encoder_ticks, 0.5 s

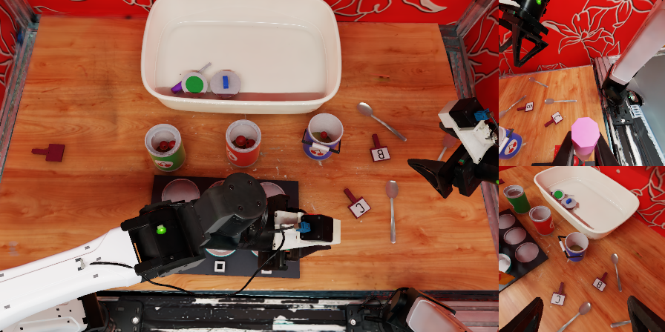R joints -27 70 74 -71 -49 -67, 273 -301 266, 58 55 -60, 73 -67 9, 81. L joints -66 78 63 -10 21 17, 113 -108 270, 1 -92 -40, -99 4 -13, 17. Camera -12 18 860, 38 -3 -93, 1 -100 3
1745,2843,2889,1241,1496,1290,81,1302,2931,2761,1929,2292,2245,17

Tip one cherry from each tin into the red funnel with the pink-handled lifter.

1747,2930,2966,1144,1496,1248,82,1303,2917,2760,1929,2287,2243,0
